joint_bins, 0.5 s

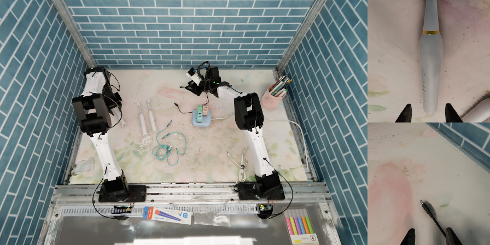R joints 19 151 117 -4 -36 -24, 585 1 39, 42 76 -50, 87 -48 0, 33. L joints 13 132 113 -79 3 -18, 401 380 58, -14 -9 -99, 51 -86 1, 37. Camera -157 50 930, 49 -2 -87, -2 -100 1

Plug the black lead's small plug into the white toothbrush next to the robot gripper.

128 129 129 127 127 128 88 128 130 130 126 129 128 101
